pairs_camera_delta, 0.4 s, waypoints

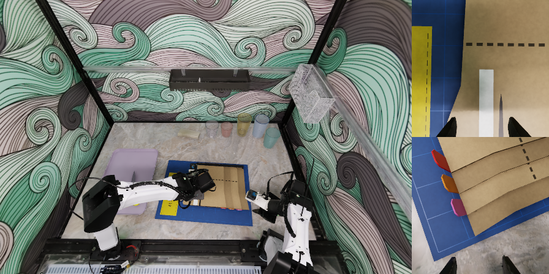R 218 297 790, -46 26 85, 42 -78 47, 43. L -54 244 849, 4 22 98, 100 3 -5, 47. Camera 887, 0 -65 -76

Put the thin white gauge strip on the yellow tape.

R: position x=+0 y=+0 z=+0 grip=-1 | L: position x=+15 y=+12 z=-6 rotation rx=-3.2 ry=-1.3 rz=+0.8 grip=-6
